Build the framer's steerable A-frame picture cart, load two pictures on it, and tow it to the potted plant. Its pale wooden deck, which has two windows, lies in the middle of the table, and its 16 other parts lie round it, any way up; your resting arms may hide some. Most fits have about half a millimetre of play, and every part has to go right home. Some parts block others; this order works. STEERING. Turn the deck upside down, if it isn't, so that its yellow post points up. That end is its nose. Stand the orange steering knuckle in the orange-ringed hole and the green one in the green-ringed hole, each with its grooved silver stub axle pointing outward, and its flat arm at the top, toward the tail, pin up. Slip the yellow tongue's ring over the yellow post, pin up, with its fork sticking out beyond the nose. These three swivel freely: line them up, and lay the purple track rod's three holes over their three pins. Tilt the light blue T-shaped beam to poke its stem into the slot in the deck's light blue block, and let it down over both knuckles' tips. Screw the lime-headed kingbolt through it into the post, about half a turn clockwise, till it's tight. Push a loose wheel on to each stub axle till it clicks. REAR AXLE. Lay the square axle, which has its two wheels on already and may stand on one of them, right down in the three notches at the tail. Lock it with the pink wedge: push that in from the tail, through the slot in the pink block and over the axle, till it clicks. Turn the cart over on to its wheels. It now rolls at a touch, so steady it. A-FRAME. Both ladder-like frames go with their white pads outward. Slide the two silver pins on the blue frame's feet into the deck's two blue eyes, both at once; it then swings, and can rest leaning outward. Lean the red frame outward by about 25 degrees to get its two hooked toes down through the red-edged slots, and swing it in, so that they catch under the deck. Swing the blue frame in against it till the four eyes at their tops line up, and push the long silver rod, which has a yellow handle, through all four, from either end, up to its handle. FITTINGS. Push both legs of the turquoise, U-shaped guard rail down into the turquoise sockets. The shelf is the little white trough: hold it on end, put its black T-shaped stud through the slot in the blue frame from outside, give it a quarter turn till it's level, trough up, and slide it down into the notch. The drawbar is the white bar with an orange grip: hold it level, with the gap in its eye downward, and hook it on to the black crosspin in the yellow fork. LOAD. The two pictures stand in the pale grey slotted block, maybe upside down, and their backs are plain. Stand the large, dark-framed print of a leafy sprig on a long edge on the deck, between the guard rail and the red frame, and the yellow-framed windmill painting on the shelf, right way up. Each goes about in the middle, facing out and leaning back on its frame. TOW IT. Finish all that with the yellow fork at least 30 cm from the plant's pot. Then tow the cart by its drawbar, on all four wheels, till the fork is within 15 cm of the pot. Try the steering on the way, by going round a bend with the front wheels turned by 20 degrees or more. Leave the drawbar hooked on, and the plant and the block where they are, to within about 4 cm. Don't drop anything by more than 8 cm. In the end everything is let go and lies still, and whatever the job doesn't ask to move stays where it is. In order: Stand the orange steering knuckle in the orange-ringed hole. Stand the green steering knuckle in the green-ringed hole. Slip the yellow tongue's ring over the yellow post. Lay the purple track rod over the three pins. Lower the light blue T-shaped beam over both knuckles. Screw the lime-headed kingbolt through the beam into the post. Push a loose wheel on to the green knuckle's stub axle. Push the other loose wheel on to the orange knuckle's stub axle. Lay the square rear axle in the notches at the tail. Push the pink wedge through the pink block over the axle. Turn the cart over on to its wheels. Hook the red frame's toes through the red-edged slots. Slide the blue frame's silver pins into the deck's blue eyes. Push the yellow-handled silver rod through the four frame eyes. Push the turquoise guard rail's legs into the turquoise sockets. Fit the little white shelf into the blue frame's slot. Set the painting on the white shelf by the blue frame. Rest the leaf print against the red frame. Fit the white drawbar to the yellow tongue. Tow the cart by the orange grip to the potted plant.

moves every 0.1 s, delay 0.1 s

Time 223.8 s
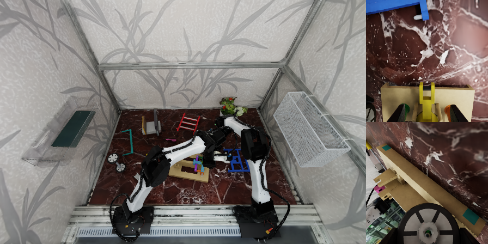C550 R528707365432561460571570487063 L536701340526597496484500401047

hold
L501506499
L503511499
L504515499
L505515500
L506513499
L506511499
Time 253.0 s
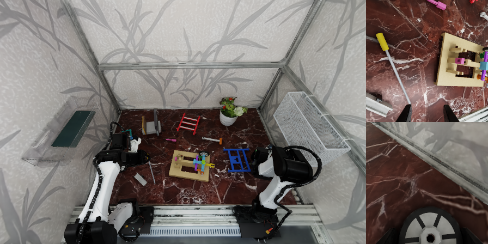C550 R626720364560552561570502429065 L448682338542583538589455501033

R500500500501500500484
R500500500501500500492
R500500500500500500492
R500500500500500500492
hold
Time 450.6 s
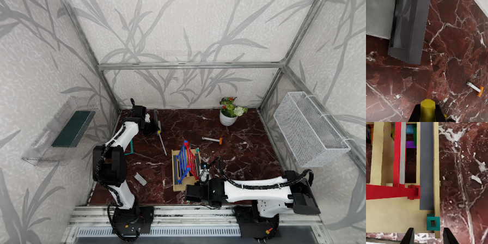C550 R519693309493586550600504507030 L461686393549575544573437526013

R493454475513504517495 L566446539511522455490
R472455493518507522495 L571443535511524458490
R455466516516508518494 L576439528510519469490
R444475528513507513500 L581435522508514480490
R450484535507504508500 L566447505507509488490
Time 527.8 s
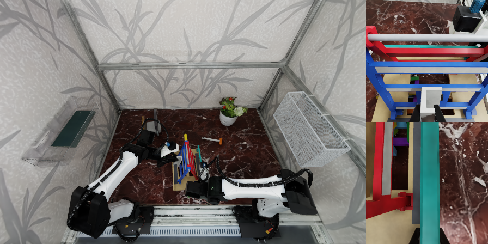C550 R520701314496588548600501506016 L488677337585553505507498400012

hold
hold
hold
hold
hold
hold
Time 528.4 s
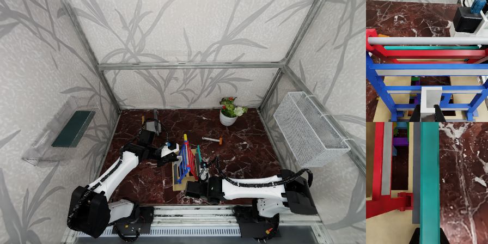C550 R520701314496588548600501506016 L488677337585553505507498400012

L501500500
L502501500
L503502500501499500490
L503502500
L503502500
L503503499
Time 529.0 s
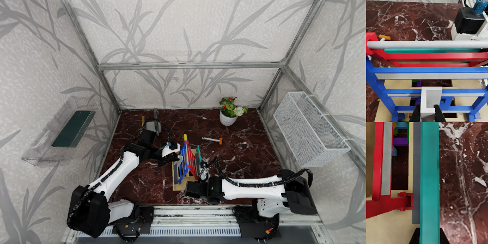C550 R520701314496588548600501506016 L490677337584553506507499400012

L502503498
L501503498
L500504498
L500504497
L499504496
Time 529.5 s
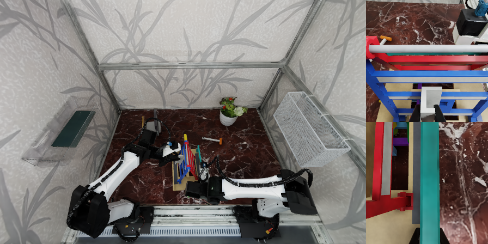C550 R520701314496588548600501506016 L490677338584553507508500400012

L499503497
L500502497
L500500497
L500500497
L500500498
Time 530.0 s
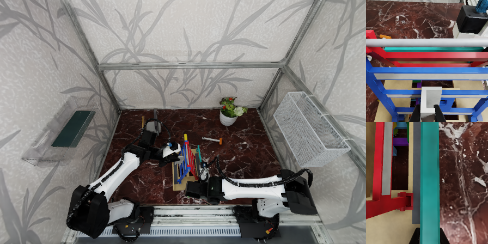C550 R520701314496588548600501506016 L490678338584553507508500400012

hold
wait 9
L500500501492498500490
L499501503485495499490
L499501505479493499490
L499501507476493498490
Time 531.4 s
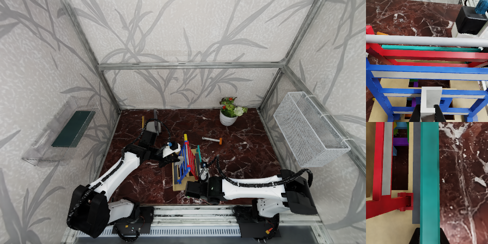C550 R520701314496588548600501506016 L490679337584553504511490401012

L499502507474493498490
L499502507474492498490
L499502506474492498490
L499502506475492498490
L499503506474492498490
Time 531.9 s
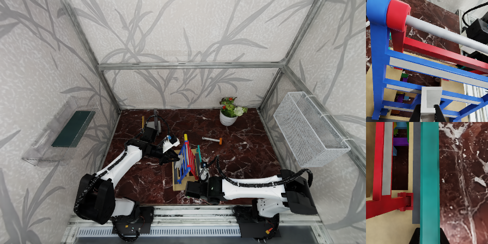C550 R520701314496588548600501506016 L490680338585552496518463409012

L499503506474492498490
L499503505473492498490
L499503504473492498490
L499503504473492498490
L499502504473493497490
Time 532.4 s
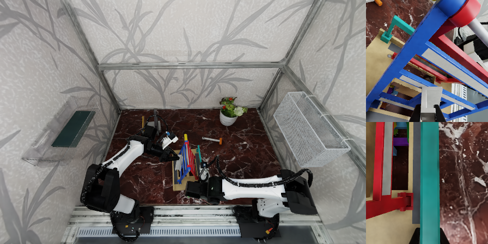C550 R520701314496588548600501506016 L489682340587548489526435429012

L499502504473493497490
L499502503473493497490
L499502503474492497490
L499503502474492498490
L499503502473492497490
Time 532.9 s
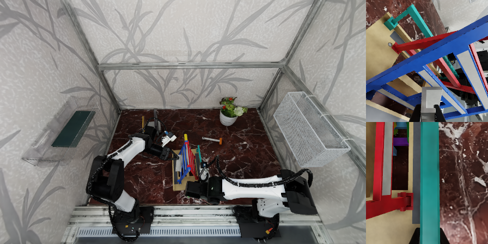C550 R520701314496588548600501505016 L488684340589542484530418451012

L499503501472492497490
L499503501471492497490
L500503500471493496490
L500503499471492496490
L500503499471492496490
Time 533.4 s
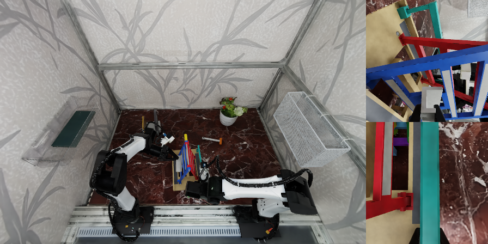C550 R520701314496588548600501505016 L488686340592534480532406484012

L499501499478494497490
L500500500485496497490
L500499499489498497490
L501498499492498497490
L501498500492499496490
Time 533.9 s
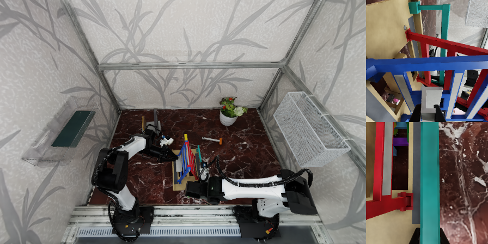C550 R520701314496588548600501505016 L487687340593532480532405497012

L500498500493499497490
L500498500494499497490
L500497500497499498490
L500497500
hold
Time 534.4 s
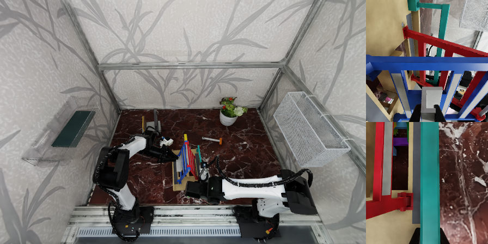C550 R520701314496588548600501506016 L488686339594526479528404506012

hold
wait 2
L499503501
L499504501503501501490
L498506501
L498507501
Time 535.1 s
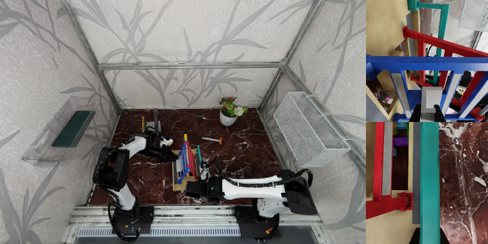C550 R520701314496588548600501506016 L488686339594526479528404505012

L498509501
L497510501
L497512501
L496513501
L496515501
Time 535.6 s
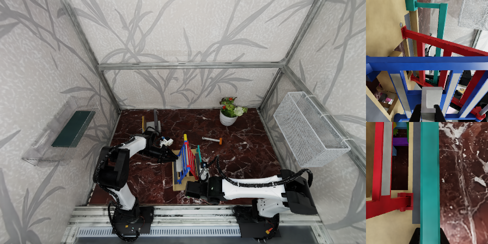C550 R520701314496588548600501506016 L487686339594525479527404504012

L496516501500500503490
L496516501500500504490
L496516501500500504490
L496516501500500504490
L496516501500500504490
L496516501501500504490
L500500500500500500490
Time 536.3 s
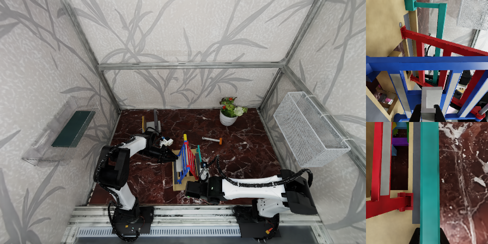C550 R520701314496588548600501506016 L487686339595524479525403504012

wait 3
L500501501501500504509
L501501503501500507500
L501501503501500507500
L500500503503500506500
L500498503504501504500
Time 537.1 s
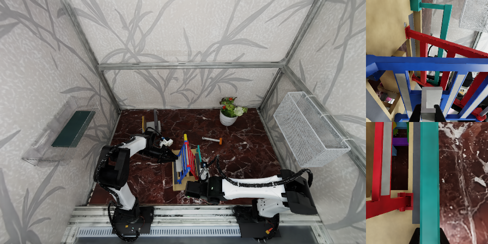C550 R520701314496588548600501506016 L487687340594527479529404507013

L500496503505501503500
L500497503505501502500
L499499502504501502500
L499501502504501502500
L498502502504500502500
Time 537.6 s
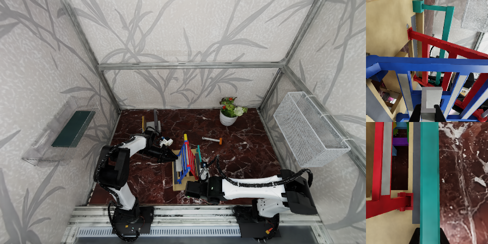C550 R520701314496588548600501506016 L487687340594528479530405506013

L498504501503500502500
L498505501503501502500
L498506500503501503500
L498508500503501503500
L498508500502500503500
L498509500
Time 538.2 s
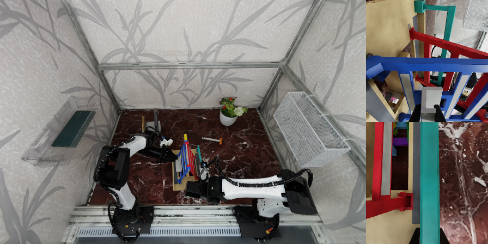C550 R520701314496588548600501506016 L487688340593529479531405504013

L498509500
L498508500
L498508500
L498508500
L498508500
L498508500
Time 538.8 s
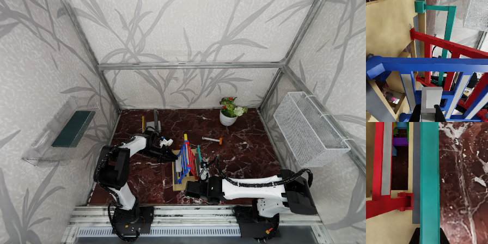C550 R520701314496588548600501505016 L487688340593529479531405504013

L498507500
L498506500
L498505500
L499504500
L499504500
